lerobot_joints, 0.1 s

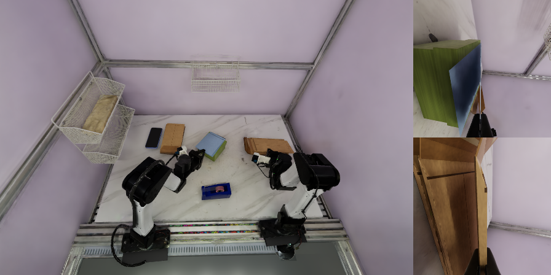R joints -8 103 17 69 -1 -89, 383 -352 69, 94 -11 -31, 31 -4 95, 5. L joints -34 111 35 65 4 -89, 381 30 107, 77 -61 -19, 15 -11 98, 1. Camera -115 77 875, 61 -8 -79, -9 -100 3
{"right_j1.pos": -7.8, "right_j2.pos": 103.3, "right_j3.pos": 16.9, "right_j4.pos": 68.9, "right_j5.pos": -1.3, "right_j6.pos": -89.5, "right_grip.pos": 6, "left_j1.pos": -33.9, "left_j2.pos": 110.9, "left_j3.pos": 35.0, "left_j4.pos": 65.1, "left_j5.pos": 3.9, "left_j6.pos": -89.0, "left_grip.pos": 1}

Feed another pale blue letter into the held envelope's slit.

{"right_j1.pos": -9.2, "right_j2.pos": 93.3, "right_j3.pos": 18.1, "right_j4.pos": 60.3, "right_j5.pos": -7.3, "right_j6.pos": -92.2, "right_grip.pos": 0, "left_j1.pos": -34.1, "left_j2.pos": 100.7, "left_j3.pos": 36.0, "left_j4.pos": 55.7, "left_j5.pos": 4.3, "left_j6.pos": -89.1, "left_grip.pos": 0}
